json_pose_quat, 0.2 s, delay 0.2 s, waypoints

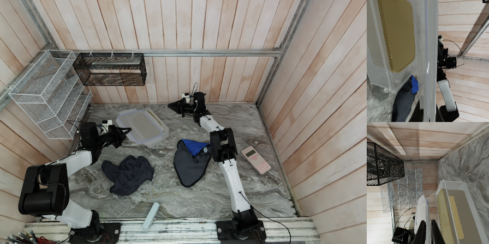R 611 3 132, 29 95 -9, -5 -8 -100, 6. L 411 198 168, 64 -73 -26, 19 -17 97, 8. Camera -122 -64 890, 63 -1 -78, -1 -100 0
{"right": {"position": [0.611, 0.003, 0.132], "rotation": [0.667, -0.730, 0.118, -0.092], "gripper": 0.006}, "left": {"position": [0.411, 0.198, 0.168], "rotation": [0.573, 0.738, 0.290, 0.206], "gripper": 0.008}}

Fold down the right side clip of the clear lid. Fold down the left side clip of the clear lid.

{"right": {"position": [0.612, 0.003, 0.134], "rotation": [0.668, -0.729, 0.120, -0.090], "gripper": 0.005}, "left": {"position": [0.461, 0.178, 0.160], "rotation": [0.577, 0.732, 0.286, 0.223], "gripper": 0.000}}
